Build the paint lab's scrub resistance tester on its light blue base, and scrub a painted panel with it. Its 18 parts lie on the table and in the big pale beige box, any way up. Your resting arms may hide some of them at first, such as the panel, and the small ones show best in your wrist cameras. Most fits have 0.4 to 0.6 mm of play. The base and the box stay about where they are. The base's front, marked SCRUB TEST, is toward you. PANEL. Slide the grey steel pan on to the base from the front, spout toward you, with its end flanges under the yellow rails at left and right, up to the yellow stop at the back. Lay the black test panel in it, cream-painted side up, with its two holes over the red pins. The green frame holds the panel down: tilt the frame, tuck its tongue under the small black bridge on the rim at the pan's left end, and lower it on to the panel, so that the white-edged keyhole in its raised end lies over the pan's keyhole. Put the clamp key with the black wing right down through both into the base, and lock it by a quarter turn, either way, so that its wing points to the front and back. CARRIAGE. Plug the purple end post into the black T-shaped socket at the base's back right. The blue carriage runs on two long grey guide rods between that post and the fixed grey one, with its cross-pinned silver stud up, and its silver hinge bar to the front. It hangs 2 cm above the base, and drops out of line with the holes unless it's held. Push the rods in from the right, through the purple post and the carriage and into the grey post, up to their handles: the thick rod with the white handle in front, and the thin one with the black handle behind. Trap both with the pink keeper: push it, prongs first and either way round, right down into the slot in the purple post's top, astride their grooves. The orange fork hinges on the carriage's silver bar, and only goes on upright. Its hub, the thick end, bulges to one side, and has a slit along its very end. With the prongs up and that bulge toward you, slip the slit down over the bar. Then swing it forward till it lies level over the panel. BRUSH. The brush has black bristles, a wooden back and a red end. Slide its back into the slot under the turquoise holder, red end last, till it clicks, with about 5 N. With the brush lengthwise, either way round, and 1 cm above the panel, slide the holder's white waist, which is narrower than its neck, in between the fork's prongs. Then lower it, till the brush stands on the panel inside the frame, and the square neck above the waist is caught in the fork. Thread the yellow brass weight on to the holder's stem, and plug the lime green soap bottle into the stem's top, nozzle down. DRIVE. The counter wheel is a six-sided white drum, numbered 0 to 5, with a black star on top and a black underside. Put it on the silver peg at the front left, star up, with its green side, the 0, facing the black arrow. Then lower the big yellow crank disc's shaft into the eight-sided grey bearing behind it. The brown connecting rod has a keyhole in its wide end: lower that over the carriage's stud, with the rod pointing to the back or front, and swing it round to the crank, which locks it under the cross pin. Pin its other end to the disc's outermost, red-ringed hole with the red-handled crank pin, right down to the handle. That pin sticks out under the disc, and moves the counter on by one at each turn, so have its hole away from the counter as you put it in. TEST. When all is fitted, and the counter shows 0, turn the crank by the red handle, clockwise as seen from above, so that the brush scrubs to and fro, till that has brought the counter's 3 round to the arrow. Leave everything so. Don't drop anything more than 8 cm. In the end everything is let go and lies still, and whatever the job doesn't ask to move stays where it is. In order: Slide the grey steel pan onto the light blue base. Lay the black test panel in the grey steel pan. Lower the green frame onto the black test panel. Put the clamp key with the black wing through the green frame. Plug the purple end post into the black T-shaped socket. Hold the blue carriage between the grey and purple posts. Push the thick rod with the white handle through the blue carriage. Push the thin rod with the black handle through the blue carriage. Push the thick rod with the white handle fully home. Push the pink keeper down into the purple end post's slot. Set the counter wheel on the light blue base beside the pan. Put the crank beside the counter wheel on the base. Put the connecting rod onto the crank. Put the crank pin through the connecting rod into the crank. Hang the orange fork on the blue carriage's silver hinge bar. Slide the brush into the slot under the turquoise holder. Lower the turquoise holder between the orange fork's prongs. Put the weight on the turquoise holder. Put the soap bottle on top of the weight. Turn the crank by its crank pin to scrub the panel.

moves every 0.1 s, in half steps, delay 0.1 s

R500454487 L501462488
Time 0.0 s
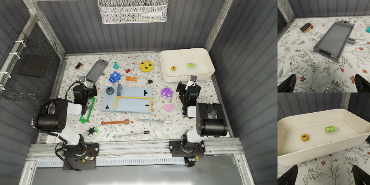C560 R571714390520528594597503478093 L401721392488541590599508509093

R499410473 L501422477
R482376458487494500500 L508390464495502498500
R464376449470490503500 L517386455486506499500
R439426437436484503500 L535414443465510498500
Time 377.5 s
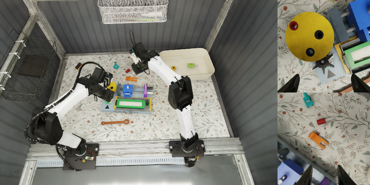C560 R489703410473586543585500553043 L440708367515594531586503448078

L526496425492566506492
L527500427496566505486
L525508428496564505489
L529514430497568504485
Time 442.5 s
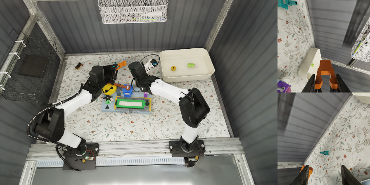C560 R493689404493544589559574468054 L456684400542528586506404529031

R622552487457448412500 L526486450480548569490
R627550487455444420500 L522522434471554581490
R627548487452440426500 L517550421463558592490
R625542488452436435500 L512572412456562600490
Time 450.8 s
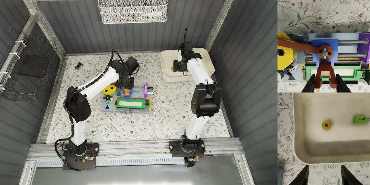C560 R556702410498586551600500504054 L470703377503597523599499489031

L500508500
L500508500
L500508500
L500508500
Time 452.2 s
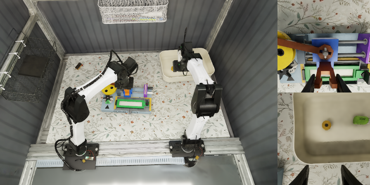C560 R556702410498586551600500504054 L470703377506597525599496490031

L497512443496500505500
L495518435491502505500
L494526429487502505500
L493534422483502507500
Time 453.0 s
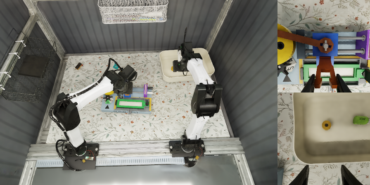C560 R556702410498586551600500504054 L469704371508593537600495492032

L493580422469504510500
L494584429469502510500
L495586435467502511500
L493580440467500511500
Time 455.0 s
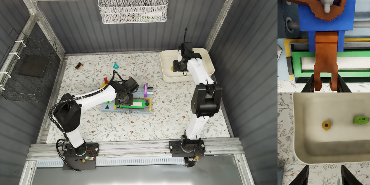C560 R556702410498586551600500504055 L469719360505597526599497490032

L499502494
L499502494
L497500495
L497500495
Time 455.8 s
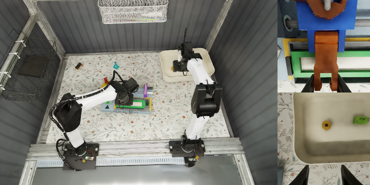C560 R556702410498586551600500504055 L469720359505597525599498490032

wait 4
L499500498500500500490
L500500500
L500500500500500500529
L500500500500500500529
L503498505502500499519
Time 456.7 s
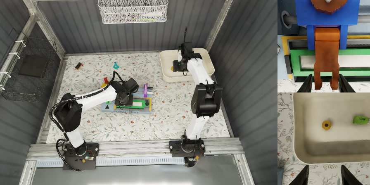C560 R556702410498586551600500504055 L467721357503598520599499490059

L512488518509500495500
L516486521511500494500
L516486521511500494500
L513486520511500494500
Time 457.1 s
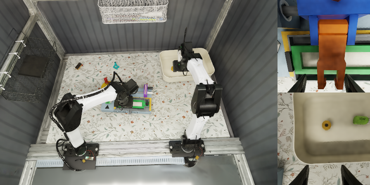C560 R556702410498586551600500504055 L467721357503598520599499490059

L510486519509498495500
L508488514507498496500
L506490511
L502496504
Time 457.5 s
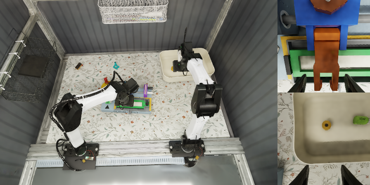C560 R556702410498586551600500504055 L469720359505597523599497490059

hold
hold
hold
R478494489500504513500 L501484497
R456488481501508527500 L502472495498500501500
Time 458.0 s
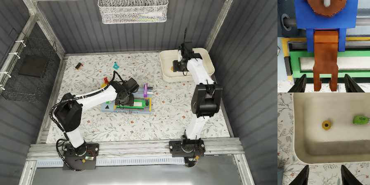C560 R556702410498586551600500504055 L469720359505597524599497490059

R417476463496516552500 L494436497503502501500
R385466446491522573500 L481408499507504501500
R360452432484526588500 L436418512521508500500
R350448423474528596500 L395436524533510498500
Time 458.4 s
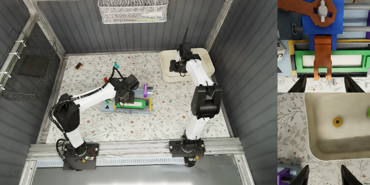C560 R543699406480584550596527494055 L469709361508595529599495489059

R353450420460528596500 L367466544541512501506
R356454416451526594500 L368482563546514501506
R360454416445522588496 L384494576546514501506
R366454415441518581500 L388496578543512500500
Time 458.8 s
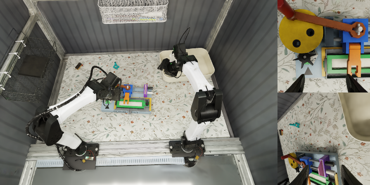C560 R524694399454578543578559478054 L448705366508589544599496489065

R372450417438514574500 L402498575538510500500
R374448417436510571500 L416496572535510497500
R379450422435506562500 L436498568532512496505
R381452425438500554500 L444498564530514497505
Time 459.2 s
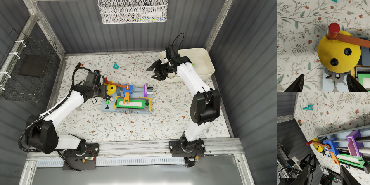C560 R502688387429566524550572451051 L427707377505581559600499493069

R401462437447496542500 L452496562528514497505
R417468451456496532500 L455496560528512497500
R443478469469496523500 L460500560526512498500
R459484479479496516500 L463508558523512497500
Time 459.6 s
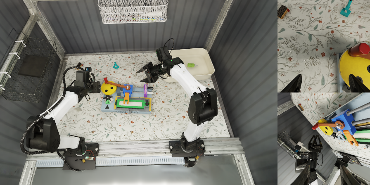C560 R489685380420558511540567437051 L417706385504574567600500494074

R475486486488496511500 L466502568528516497500
R484486491493496508500 L468490576535518497500
R489488492495496507500 L450496590536516499500
R491490491497496506500 L431504600536512499500
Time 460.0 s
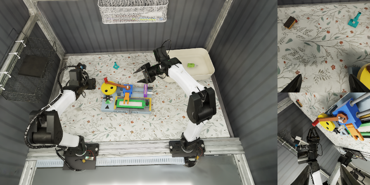C560 R486684379418556507538564433051 L408707394505567574600500493074

R491492491498496505500 L418514610533510498500
R492492493497496504500 L416508619536510499500
R494494492 L422492630540512499500
R494496494 L426488633543512500500
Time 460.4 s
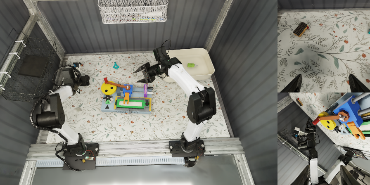C560 R486683378417555506537565434051 L390717411504560580600499496074

R499500494 L425498631538510500500
R500502496 L424508629534508500500
L437508611528508501500
L450504590526508502500
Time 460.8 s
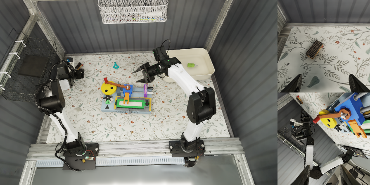C560 R485682378416554506537565434051 L377721428503551586600498498074

L470496563522510502500
L483492545517510502500
L494492528513510502500
L501490515511508503500
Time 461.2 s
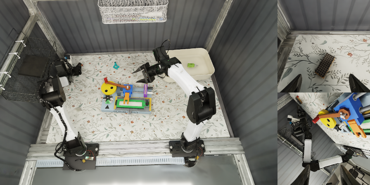C560 R485682378416554505538564433051 L371723437502546589600498498074

L503492510510508502500
L504494507508508502500
L504496507508508502500
L506496506508508502500
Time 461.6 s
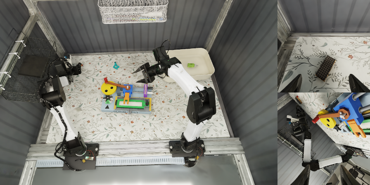C560 R485682378416554505538564433051 L371723438503544590600499498074

L503498505505508502500
L502500504503506501500
hold
hold
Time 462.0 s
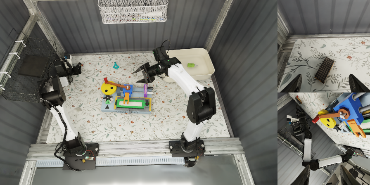C560 R485682378416554505538564433051 L371723439505542590600499495074

L501496502
hold
hold
hold
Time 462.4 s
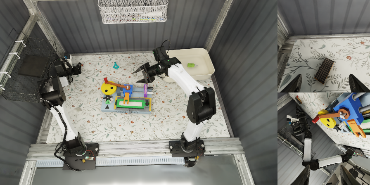C560 R485682378416554505538564433051 L371722439506542591600499494074

hold
L498520513502500499500
L495536521
L495546525502502499500
L497546520
L500532518
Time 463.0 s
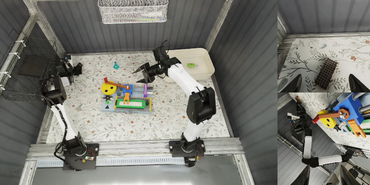C560 R485682378416554505538564433051 L370729442506542590600499493074

L500516518
L502512517
L503512514
L505516513
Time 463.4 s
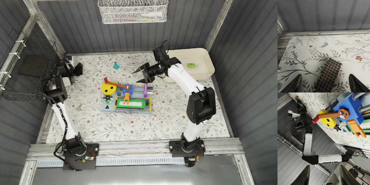C560 R485683378416554505538564433051 L370732444506541591600500493074

L505514509
L506514508
L506514508
L506512508
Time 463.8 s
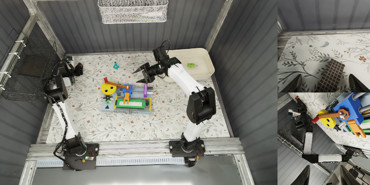C560 R485683378416554505538564433051 L369734446506541591600500493074

L507508505
L506506503
L505502502
L505504502
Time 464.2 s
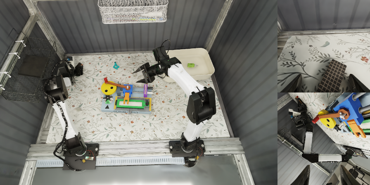C560 R485683378416555505538564433051 L369734446506541591600500493074

L505504502
L504504500
L503504501
L503502501499500498460
L503502501499500498460
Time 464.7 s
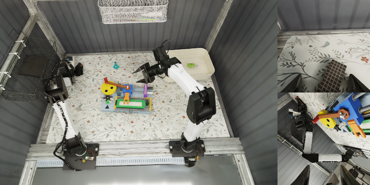C560 R485683378416555505538564433051 L369735446506541591600500493064

L500502500499500498460
L500502500500500500465
L499502498500500500474
L499502498500500500476
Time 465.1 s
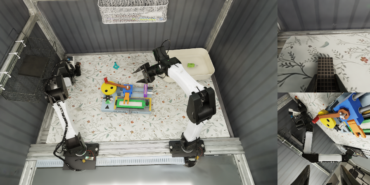C560 R485683378416555505538564433051 L369735447507540591600500493025

L499502498500500500476
L499502498500500500476
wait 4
R504500503503502501513 L507490496
R506500508503502501513 L512478493
R506500508503502501507 L542454482
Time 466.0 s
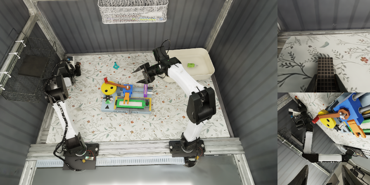C560 R485683378416555505538564433060 L369735447507540591600500493025

R507498505 L575430471498498501490
R505498504 L609400462504506503490
R505498504 L624374465513512507490
R505498504 L611358452524522512490
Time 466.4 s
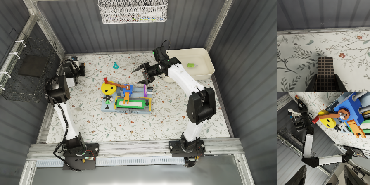C560 R485683378416555505538564433063 L383730442510543590599499490025

R505498504 L595358440532528517490
R504498503 L588366428535534520490
L589370425539538522490
L600374420540544524490
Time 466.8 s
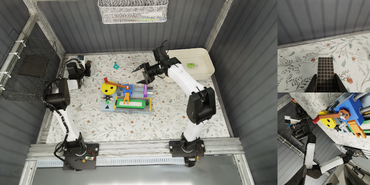C560 R485683378416554506537565434063 L399715432520534592597506477025

L612376417542548523490
L617384413543548525490
L615392409543548525490
L615404405543548525490
